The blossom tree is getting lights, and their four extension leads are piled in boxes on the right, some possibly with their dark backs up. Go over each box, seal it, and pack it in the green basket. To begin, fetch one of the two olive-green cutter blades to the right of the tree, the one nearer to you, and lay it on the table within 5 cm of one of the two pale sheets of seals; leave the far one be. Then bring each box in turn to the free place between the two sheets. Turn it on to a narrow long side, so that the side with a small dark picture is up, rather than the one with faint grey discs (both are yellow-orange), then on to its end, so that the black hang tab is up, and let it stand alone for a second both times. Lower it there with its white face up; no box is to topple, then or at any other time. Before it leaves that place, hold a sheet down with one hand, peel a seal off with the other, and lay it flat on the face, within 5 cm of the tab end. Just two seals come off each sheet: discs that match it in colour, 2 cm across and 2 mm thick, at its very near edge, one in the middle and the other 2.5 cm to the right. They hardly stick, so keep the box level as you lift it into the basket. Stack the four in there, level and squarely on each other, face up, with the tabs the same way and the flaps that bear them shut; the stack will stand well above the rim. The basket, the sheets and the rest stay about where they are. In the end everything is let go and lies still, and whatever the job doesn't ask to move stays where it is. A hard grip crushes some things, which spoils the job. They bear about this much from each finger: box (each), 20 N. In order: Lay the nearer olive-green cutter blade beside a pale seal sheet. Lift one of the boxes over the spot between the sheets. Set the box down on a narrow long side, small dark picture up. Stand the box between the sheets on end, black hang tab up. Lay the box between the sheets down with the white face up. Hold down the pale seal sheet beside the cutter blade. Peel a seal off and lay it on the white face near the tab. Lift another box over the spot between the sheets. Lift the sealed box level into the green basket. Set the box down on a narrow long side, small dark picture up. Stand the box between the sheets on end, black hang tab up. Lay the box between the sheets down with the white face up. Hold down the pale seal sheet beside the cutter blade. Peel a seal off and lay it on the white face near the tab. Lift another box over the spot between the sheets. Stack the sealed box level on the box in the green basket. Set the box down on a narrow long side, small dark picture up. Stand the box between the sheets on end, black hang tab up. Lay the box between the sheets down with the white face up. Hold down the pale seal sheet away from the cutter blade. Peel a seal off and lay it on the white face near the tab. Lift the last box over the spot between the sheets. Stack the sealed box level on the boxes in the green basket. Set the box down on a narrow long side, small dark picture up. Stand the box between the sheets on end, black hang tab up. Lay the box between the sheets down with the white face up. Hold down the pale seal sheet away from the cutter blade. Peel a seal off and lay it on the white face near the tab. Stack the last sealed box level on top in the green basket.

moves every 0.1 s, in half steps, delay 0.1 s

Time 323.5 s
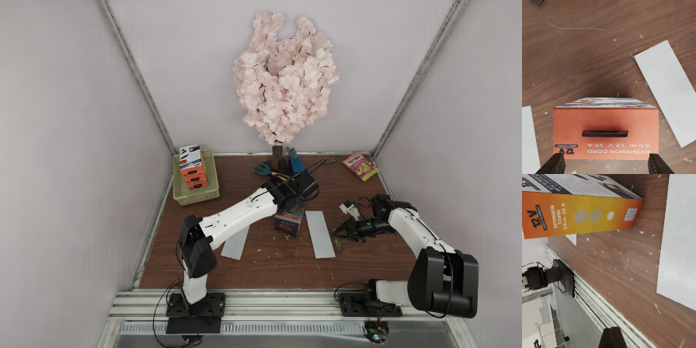C550 R563685332420560505560580503001 L526670352518589541591500459061

L501526508
L499526509
L496528508
L494532508
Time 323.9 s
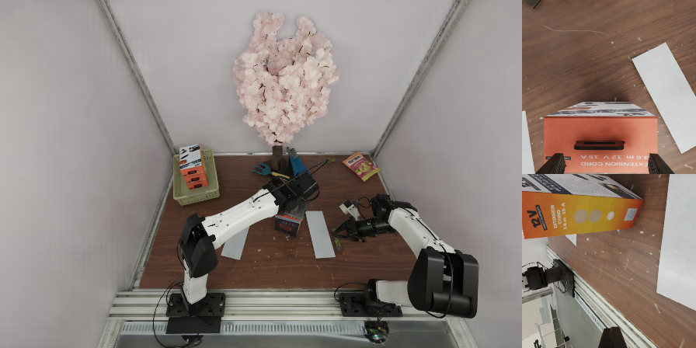C550 R563685332420560505560580503001 L527672353519589542591500459061

L494532506
L494528506
L493522504
L492518503
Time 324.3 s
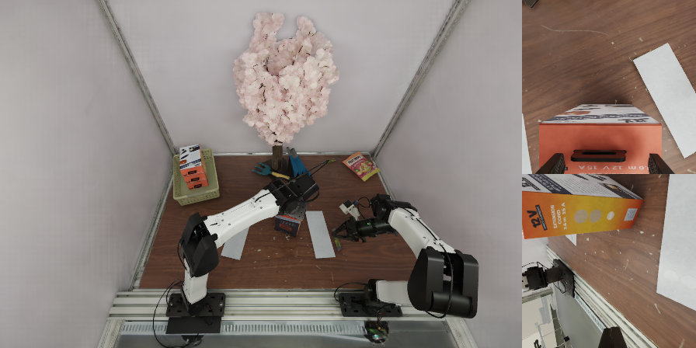C550 R563685332420560505560580503001 L527674354519589542591500459061

L492518501
L491518499
L493514498
L497508499
